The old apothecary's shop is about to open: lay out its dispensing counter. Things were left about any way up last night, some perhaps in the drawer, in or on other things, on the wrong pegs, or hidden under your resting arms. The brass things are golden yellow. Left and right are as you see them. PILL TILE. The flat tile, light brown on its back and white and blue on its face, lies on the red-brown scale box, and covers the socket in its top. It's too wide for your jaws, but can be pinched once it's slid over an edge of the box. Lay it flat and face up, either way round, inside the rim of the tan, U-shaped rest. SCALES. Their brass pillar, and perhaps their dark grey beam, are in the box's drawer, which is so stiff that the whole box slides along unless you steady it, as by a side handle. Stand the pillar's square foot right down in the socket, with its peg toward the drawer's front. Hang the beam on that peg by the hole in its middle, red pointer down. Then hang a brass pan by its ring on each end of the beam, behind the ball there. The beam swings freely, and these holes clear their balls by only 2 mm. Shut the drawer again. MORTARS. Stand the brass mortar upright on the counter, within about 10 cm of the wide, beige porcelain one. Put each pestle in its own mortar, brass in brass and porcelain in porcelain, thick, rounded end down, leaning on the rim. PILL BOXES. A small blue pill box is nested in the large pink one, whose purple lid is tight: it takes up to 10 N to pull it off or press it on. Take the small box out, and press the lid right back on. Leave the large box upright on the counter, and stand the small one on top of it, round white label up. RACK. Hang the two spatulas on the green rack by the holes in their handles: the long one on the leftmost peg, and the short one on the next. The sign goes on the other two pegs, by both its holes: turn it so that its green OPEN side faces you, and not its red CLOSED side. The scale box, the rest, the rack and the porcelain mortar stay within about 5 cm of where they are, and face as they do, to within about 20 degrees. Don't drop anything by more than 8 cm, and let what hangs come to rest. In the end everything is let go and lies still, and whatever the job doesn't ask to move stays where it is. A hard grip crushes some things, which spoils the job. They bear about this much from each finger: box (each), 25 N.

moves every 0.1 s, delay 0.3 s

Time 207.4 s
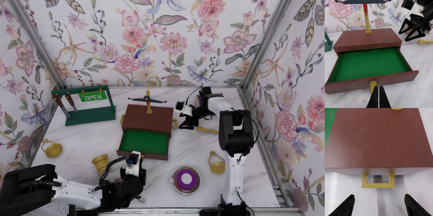C550 R522701397431572509511499599073 L478690341525527593597499475003

L521522507
L518523505499502502500
L514519505
L510517504
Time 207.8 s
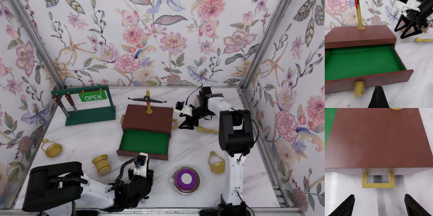C550 R522701397431572509511499599073 L485695343526526593596497474000

L508517505
L506518505500500504500
L505519504499500504500
L504519504499500504500
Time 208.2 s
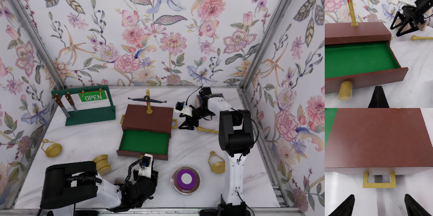C550 R522702397431572508511499599073 L489699343528526592596496472000

L504518504499499504500
L503516504499499504500
L501514504499499504500
L499513503499499504500
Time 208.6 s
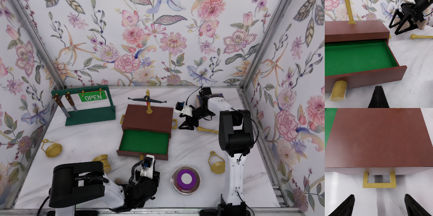C550 R522702397431572508511500599073 L491701344529526592596495472000

L499513503499499505500
L498514503499499505500
L498514503499499505500
L498512503499499505500
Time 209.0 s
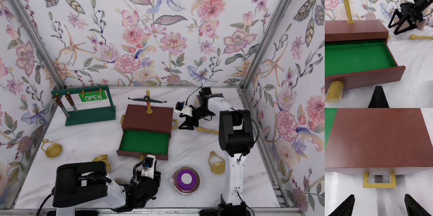C550 R522702397431572508511500599073 L492702344529525592596494471000

L499506502499500503500
L500503501
L499503500
L499503499
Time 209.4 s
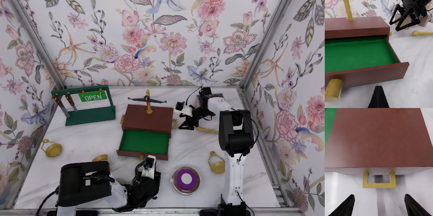C550 R522702397431572508512500599073 L492704345528526592596497472000

L499502499
L499502499
hold
hold
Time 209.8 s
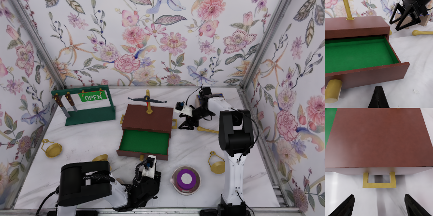C550 R522702397431572508512500599073 L492705345527527592596498472000

hold
R493505501 L500500504500500500505
R487511502 L501500509
R488511502 L501500509
R489514503500500501500 L503499509
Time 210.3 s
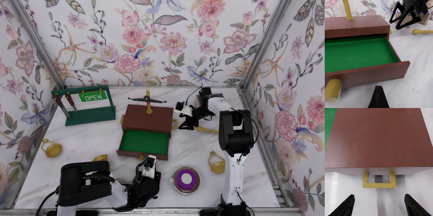C550 R522702397431572508512500599073 L492705345527528592596498472000

R491516504 L505497508
R492518504 L506496509
R493514503 L505496507501500497500
R496510503 L505496504502500497500
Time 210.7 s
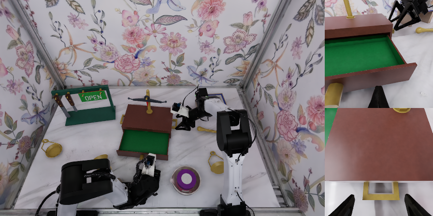C550 R518703397431572508510499599073 L491706347526529592596500472000

R499507503 L504496502502500497500
R501506502 L504495501501500497500
R501507501 L504494501501500496500
R501507501 L504494501501500496500
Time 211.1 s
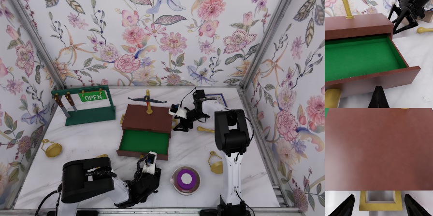C550 R516706397430571508511499599073 L491706349526529592596501472000

R501506500 L504494501501500496500
R501504500499500500495 L503495501
R501501501500500500495 L501497500
R501500501500500500490
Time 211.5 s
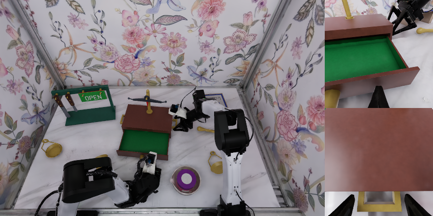C550 R516706398430571509511499599073 L492706349526529592596501472000

R501499501500500500490
R500499501500500500490
R500499501500500500490
R500499501500500500490
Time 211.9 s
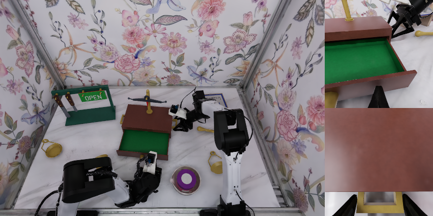C550 R516708398430571508511500599066 L492705349527527592596498472000

R500499501500500500490
R500499501501500500495
R500499501501500500495
R499499498499499500495 L499499503
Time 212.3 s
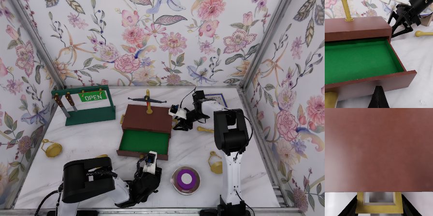C550 R516708398430571508511500599056 L493705349527527592596498472000

R499500496498499500505 L498497505501498500500
R499500496 L498497505
R499501494 L497496506
R498501492497499500500 L497494508501497499500
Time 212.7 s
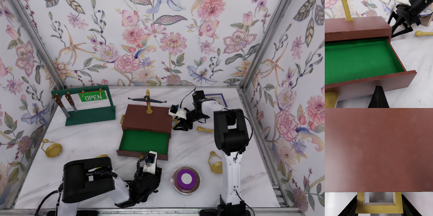C550 R516708398430571508511500599056 L493705349527527592596498472000

R499502492497499500500 L497494507501498499500
R498502490496499500500 L497494507501498499500
R497503488495499500500 L497495507501498499500
R497503488495499500500 L498494507501498499500
R498503488495499500500 L498494507501498499500
R498503488495499500500 L498495507
R497503488495499500500 L498495506
R497503487495499500500 L498495506
R497503487495499500500 L498495506501498499500
R498503488495499500500 L498495506501498499500
R498503488495499500500 L498495506501498499500
R498503488496499500500 L498495506501498499500
R498503488496499500500 L498495506501498499500
R498503489496499500500 L498495506501498499500
R498503489496499500500 L498495506
R498503489496499500500 L498495506
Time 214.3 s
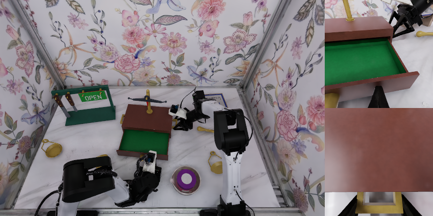C550 R516708398430571508511499599056 L492705350526527593596498473000

R498503489496499500500 L499494512502497498500
R498503489496499500500 L500494519502496498500
R498503489496498500500 L501494525503495498500
R498503488495498500500 L502494530503495498500
R497503487495498500500 L503494532504494497500
R496503487495497500500 L503494531504495497500
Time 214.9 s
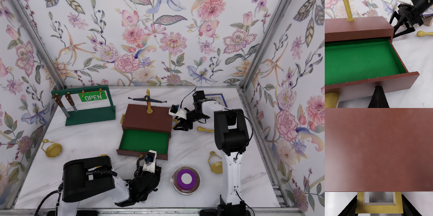C550 R516708398430571509512499599056 L492705351526527593596499473000

R496503487495497500500 L503494531504495497500
R496503486495497500500 L503494531503495497500
R496503486495497500500 L503493531503494497500
R496503486495497500500 L503493532504494497500
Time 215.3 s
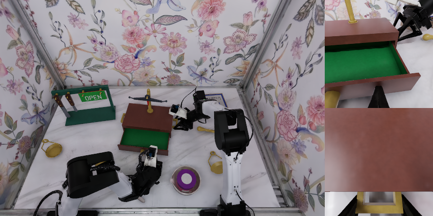C550 R516708398430571510513499599056 L492705357523526594597500476000

R496503486495497500500 L503493532504495497500
R496503486495497500500 L503493532504495497500
R496503486495497500500 L503493532504495496500
R496503486495497500500 L503493532504495496500
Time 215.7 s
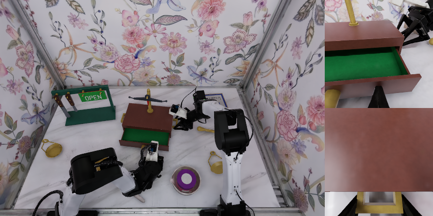C550 R516708399430571510513499599056 L493705363520525595598500479000

R496503486495497500500 L503493532504495496500
R496503486495497500500 L503493532504496496500
R496503486495497500500 L503493532504496496500
R496503486495497500500 L503493533504496496500
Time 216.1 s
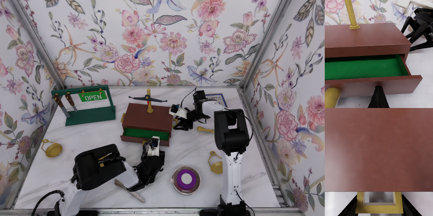C550 R516708399430571510513499599056 L494705370517524596598500483000

R496503486495497500500 L503493532504496496500
R496503486495497500500 L502493529504496496500
R496503486495497500500 L502493526504497496500
R496503486495497500500 L501493521503497496500
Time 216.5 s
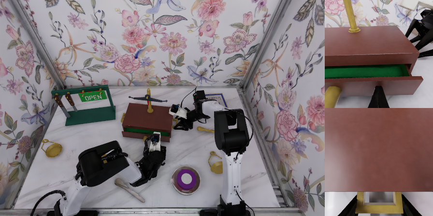C550 R516708399430571510513499599056 L495705375514522596599500485000

R496503486495497500500 L501493521503497496500
R496503486495497500500 L501493522503497496500
R496503486495497500500 L501493523503497496500
R496503486495497500500 L501493524503497496500
